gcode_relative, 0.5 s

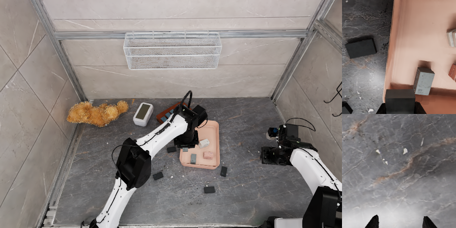R 297 -365 93, 38 -4 -92, -10 -99 0, 44. L 354 -8 102, 11 -1 -99, 1 -100 2, 23. Camera -122 55 885, 65 0 -76, -1 -100 -1

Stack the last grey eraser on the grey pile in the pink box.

T1 G91 G1 X0.0 Y0.0 Z0.0 A0.0 B0.0 C0.0 S44.4
T2 G91 G1 X-9.7 Y-30.5 Z-18.8 A0.3 B4.6 C-5.5 S10.7
